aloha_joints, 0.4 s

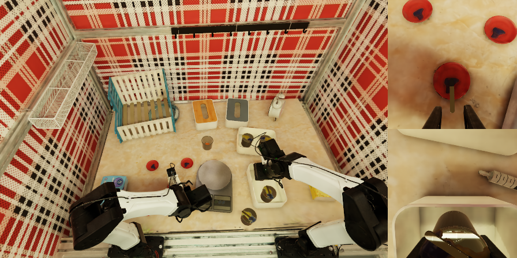R joints 24 82 45 -33 7 19, 279 -201 58, 34 2 -94, 6 -100 0, 52. L joints -62 80 35 -39 -42 -80, 198 169 57, 62 24 -75, 35 -94 -1, 23. Camera -128 67 885, 62 3 -79, 1 -100 -3
[-1.082, 1.404, 0.614, -0.672, -0.736, -1.391, 0.27, 0.422, 1.437, 0.777, -0.581, 0.123, 0.327, 0.61]

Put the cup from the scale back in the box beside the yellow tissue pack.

[-1.082, 1.404, 0.614, -0.672, -0.736, -1.391, 0.27, 0.411, 1.434, 0.753, -0.565, 0.129, 0.332, 0.55]
